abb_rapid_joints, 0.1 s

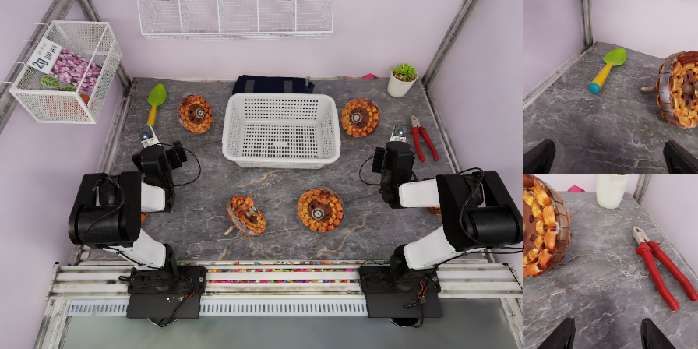R joints 5 85 20 36 23 3, 362 -343 79, 83 -33 -44, -30 -94 14, 52. L joints 3 87 18 50 -14 -9, 373 364 100, 90 28 -32, 32 -94 8, 89. Camera -189 42 872, 51 1 -86, 0 -100 -2
T_ROB_R: MoveAbsJ [5.0,85.2,20.5,36.2,23.2,3.4], vmax, fine, tool0;
T_ROB_R: g_MoveTo 51.9;
T_ROB_L: MoveAbsJ [3.3,87.1,18.0,50.0,-13.7,-9.1], vmax, fine, tool0;
T_ROB_L: g_MoveTo 88.8;

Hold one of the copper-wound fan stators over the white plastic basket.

T_ROB_R: MoveAbsJ [10.4,79.8,21.2,20.7,38.7,9.5], vmax, fine, tool0;
T_ROB_R: g_MoveTo 50.5;
